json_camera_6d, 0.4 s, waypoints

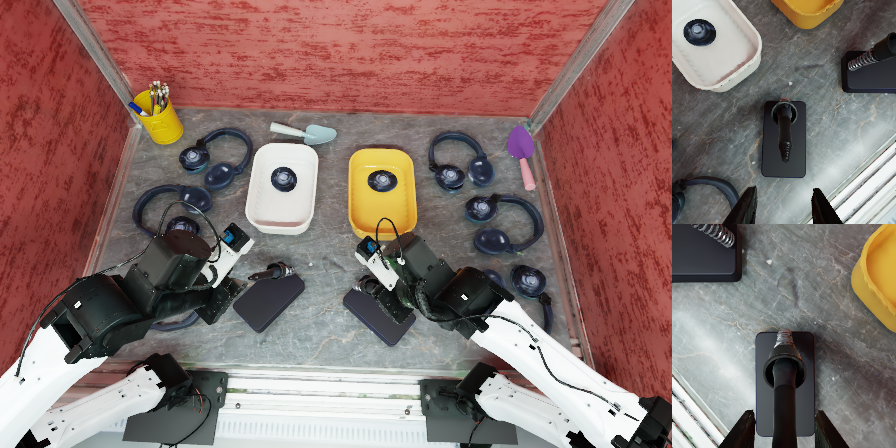R 92 122 750, -34 10 93, 67 -67 32, 33. L -176 95 672, 36 -4 93, 74 61 -27, 33. Camera 901, 1 -43 -90
{"right": {"position": [0.092, 0.122, 0.750], "rotation": [-0.655, -0.739, -0.160, 0.674, -0.666, 0.319], "gripper": 0.033}, "left": {"position": [-0.176, 0.095, 0.672], "rotation": [0.560, -0.790, -0.249, 0.744, 0.612, -0.268], "gripper": 0.033}}

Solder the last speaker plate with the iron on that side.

{"right": {"position": [0.094, 0.124, 0.749], "rotation": [-0.655, -0.740, -0.153, 0.677, -0.665, 0.315], "gripper": 0.034}, "left": {"position": [-0.177, 0.095, 0.672], "rotation": [0.560, -0.791, -0.247, 0.746, 0.611, -0.267], "gripper": 0.034}}
